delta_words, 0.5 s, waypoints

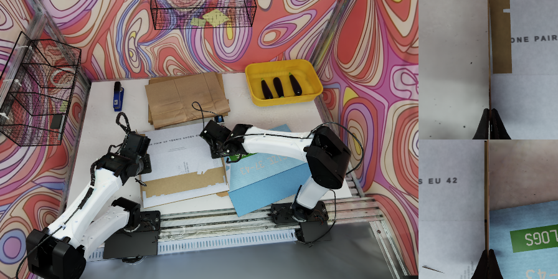R 45 821 435, -12 90 43, 98 2 21, 2. L -260 809 361, -15 89 44, 98 6 21, 2. Camera 918, 0 87 50, 100 0 0

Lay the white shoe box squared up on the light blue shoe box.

R right 76 up 25 away 25 tipaway 4 ccw 2 tipright 8 close 2 L right 75 up 15 away 16 tipaway 2 ccw 2 tipleft 2 close 2
